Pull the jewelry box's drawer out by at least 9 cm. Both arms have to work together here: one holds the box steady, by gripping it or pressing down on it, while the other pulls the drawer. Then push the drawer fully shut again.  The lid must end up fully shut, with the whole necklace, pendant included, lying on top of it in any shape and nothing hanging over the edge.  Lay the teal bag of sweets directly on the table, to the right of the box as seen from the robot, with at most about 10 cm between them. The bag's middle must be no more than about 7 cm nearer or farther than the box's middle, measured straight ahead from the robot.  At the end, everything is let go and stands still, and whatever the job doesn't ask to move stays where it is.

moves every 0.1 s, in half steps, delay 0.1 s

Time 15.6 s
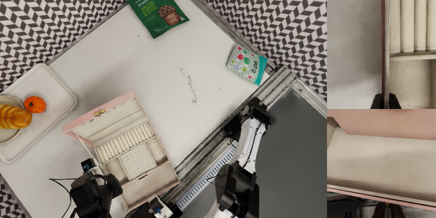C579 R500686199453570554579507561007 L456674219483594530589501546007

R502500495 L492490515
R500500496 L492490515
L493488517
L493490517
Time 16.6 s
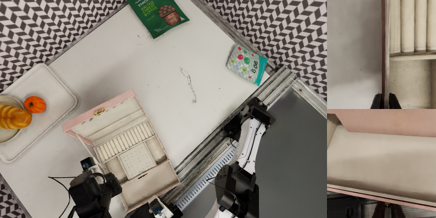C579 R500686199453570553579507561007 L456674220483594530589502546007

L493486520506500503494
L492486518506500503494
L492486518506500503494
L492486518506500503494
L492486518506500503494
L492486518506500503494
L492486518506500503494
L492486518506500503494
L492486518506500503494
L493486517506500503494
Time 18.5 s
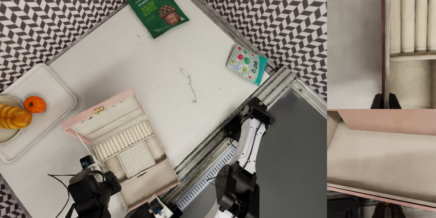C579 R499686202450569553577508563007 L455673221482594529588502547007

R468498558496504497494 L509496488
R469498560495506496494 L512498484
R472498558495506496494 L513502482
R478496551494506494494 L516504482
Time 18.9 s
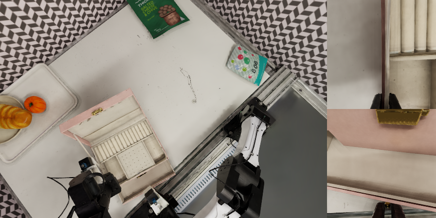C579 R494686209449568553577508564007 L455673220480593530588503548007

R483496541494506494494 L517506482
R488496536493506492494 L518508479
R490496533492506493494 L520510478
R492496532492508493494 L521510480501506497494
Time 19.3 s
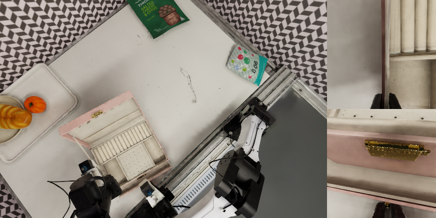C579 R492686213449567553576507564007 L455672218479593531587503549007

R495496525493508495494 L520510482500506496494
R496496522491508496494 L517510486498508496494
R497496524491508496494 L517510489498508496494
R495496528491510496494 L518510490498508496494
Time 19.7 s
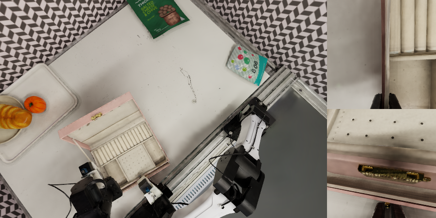C579 R491686216449567553576506565007 L455672217479593531587503550007

R495496525491510496494 L518510490498508496494
R499496519491510496494 L516510491498508496494
R501496515491510496494 L514510492498508496494
R502496512491510496494 L512510493498508496494
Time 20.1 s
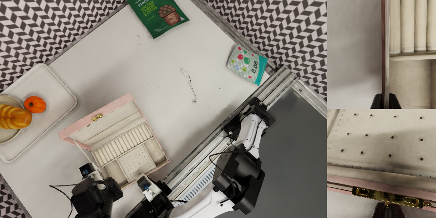C579 R490686217449567554576506565007 L456672217479592532587503550007

R502496512489510497494 L511510494497508495494
R501496511489510497494 L512508496495506496494
R501496511489508497494 L510508497496506497494
R503496505492506498494 L505504497
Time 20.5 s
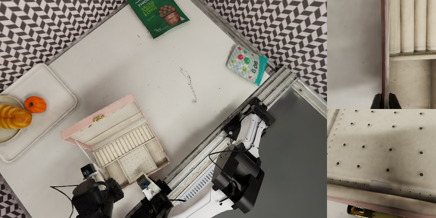C579 R490686218451569553577506564007 L457673217480593532588502548007

R500496504493506499494 L504504495
R498496505496506502494 L503502496
R498496508 L501502497
R498496508 L501502497
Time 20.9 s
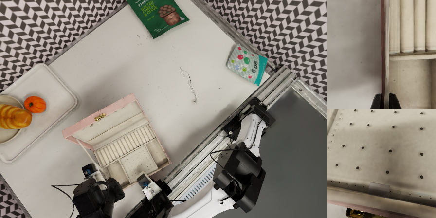C579 R491686217452571552578506563007 L457673217481593532588502547007

R498496508 L500502496
R497496506 L502502495
R497496506 L502502495
R497496506 L501502493
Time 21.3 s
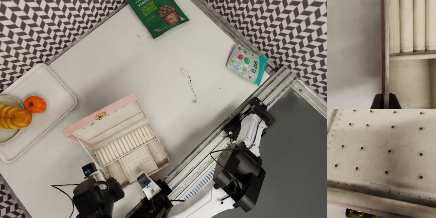C579 R491686217453571552578507562007 L457673217481592533589502546007

R498498505 L502504492
R498498505 L502504492
R498498505 L501504490
R498498505 L501504490
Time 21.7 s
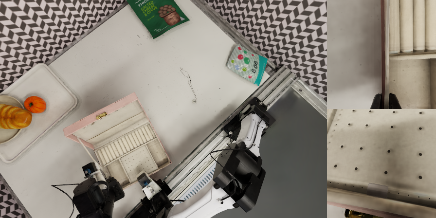C579 R491686217453571552579508561007 L457673218481592533589502546007

R498498505 L501504490
R499498503503500501540 L500504491496498497538
R502500499503500501540 L499506494496498497538
R503500496505496497540 L496506493496494497525
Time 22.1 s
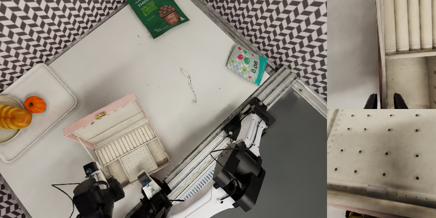C579 R490685218452571551581512558045 L459673218484592535591501541043

R506504494510492493516 L490506490496486500500
R524478473510490493508 L486466487494484501500
R545454453511488492500 L484428484494482501500
R563434457511480492500 L473408480502488504500
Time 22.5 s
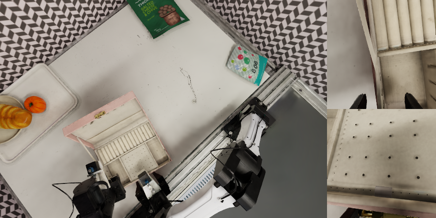C579 R490681218453571553582513555060 L459669219485592535592500539043

R579428466511472492500 L464414472506496503500
R584436500513466491500 L464450458505502502500
R572442524512462493500 L471472459507510501500
R558454537512460493500 L477478469510516501500
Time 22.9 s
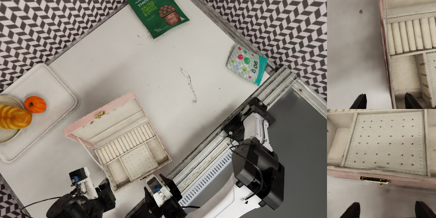C579 R503667221449569550577511563060 L453657216484588545594499535043

R536476512509462495500 L485484481509514500500
R531478503509460495500 L484482484511516499500
R533480507510458497500 L480476484513518500500
R544472519512454496500 L472474481516518500500
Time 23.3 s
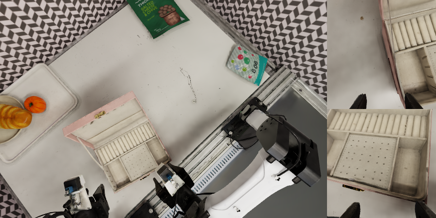C579 R508662228444569546571510570060 L450654213486584552596500526043

R533474502508460498500 L482480487512516498500
R530468500508458498500 L485480490514518497500
R531472506510456497500 L484478488516520496500
R543472520513452495500 L477474483519520497500
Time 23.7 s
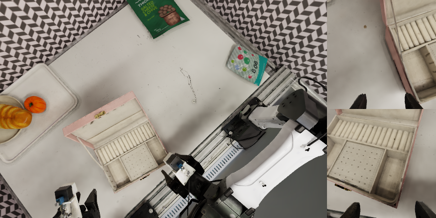C579 R515654237437567539560511579060 L444651211490579561599501514043

R530478504512460496500 L487480489513516495500
R519474506510458497500 L490478490518520495500
R514478513513454495500 L489474488519522494500
R517480523515452494500 L482470483521518493500
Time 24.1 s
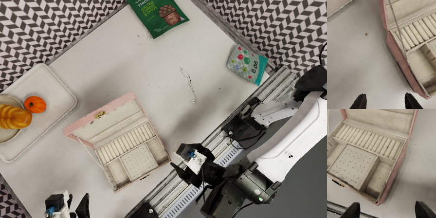C579 R519647245431565532550510586060 L440647209496573568600503502043

R504470528512450496500 L482470483524522494500
R493470524512446496500 L483470482526526493500
R488480516512446493500 L490470482523524492500
R473480510512442493500 L504476491515516490500
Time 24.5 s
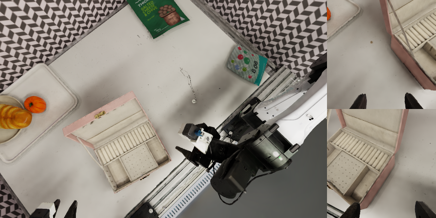C579 R521641257427563527542510590060 L434645207503566575599507490043

R460482506513440495500 L519484497508506486500
R454484504512440496500 L521488497502498483500
R444482498511436499500 L516492496500492479500
R433478493509434500500 L513492495499490478500
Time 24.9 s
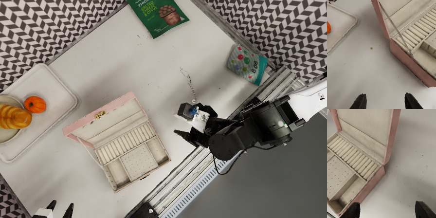C579 R517638268427565521532506595060 L434643207507563578598511483043

R423474496508434502500 L513494495499490478500
R432474475506438506500 L511494494497490479500
R424462473505438513500 L509498495498492483500
R418454479504436516500 L505500497498494488500
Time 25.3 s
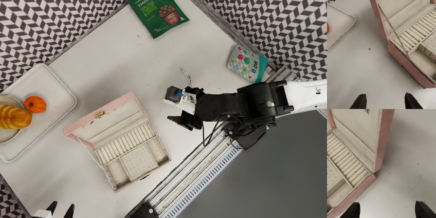C579 R512638276428568512520503598060 L436642207508562578599505485043

R410450497505440518500 L504504498498496492500
R417452490505444518500 L501504497
R424456477506444519500 L499504498
R428458473506446519500 L499504498
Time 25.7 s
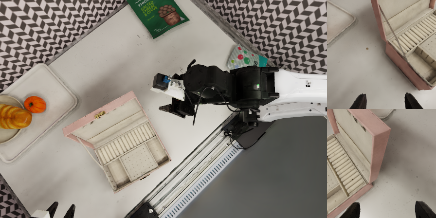C579 R504635284427569504509504599060 L436642206509562578599501488043

R431458478506450519500
R435460481508454519500
R442464477508456519500
R447468474507460517500
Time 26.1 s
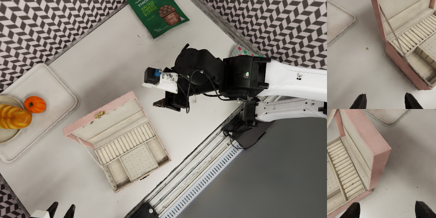C579 R499633287426568497500504600060 L436642206509562578599501488043

R452472474506462515500
R452474474506464515500
R454476475506466515500
R456478474505466513500
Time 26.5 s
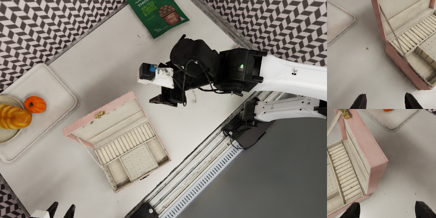C579 R496631289425566494495504600060 L436642206509562578599501488043

R460480472505468513500
R462482468505470513500
R468484465504470512500
R468486465504472512500
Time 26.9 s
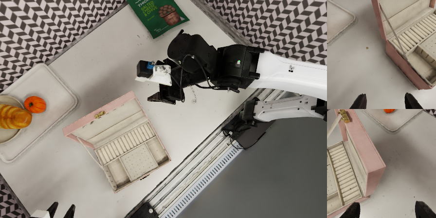C579 R495631289425566493494504600060 L436642206509563578599501487043

R468486467504472512500
R468486467505474513500
R471486472504478512500
R477484478504482512500
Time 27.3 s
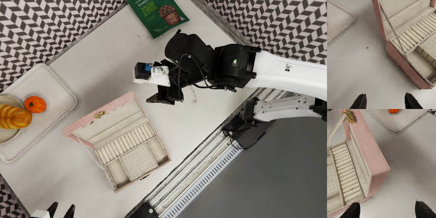C579 R493631288425565488488504599060 L436643206509563577599501487043

R484484484503488510500
R491488491503494505500
R498496496
hold
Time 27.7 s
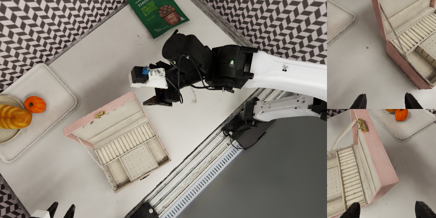C579 R491628285423562485482501598060 L436643206509563577599501487043

R501504502
R501504502
R501504502
R501504502
R501504502
R502504504
R502504504
R504502503
R504502503
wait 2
